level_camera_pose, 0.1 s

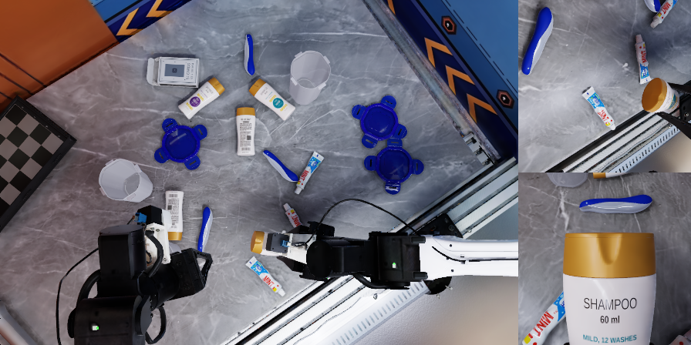R 53 897 -18, -67 74 8, 17 5 98, 37. L -108 791 -43, 42 87 24, 85 -47 24, 46. Camera 1023, 0 99 14, 100 0 0
R513724246433574508517505598037 L473698239542587524585453524046

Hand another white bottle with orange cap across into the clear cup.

R510717244423564503506504600000 L481696240558577526577437514046
